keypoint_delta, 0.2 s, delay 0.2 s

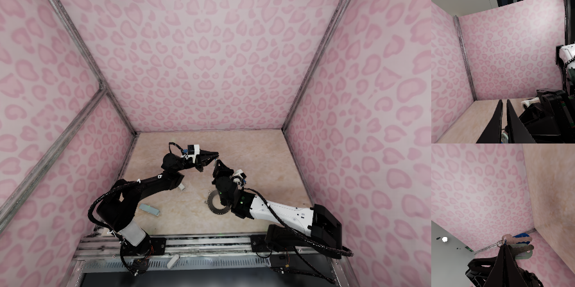R 8 614 391, -17 10 98, -37 92 -16, 1. L -7 561 396, 95 -28 10, 15 15 -98, 8. Camera 888, -1 77 63, 100 1 0

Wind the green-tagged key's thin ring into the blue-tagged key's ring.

R504477499508489500508480504 L496510508502508514502512505
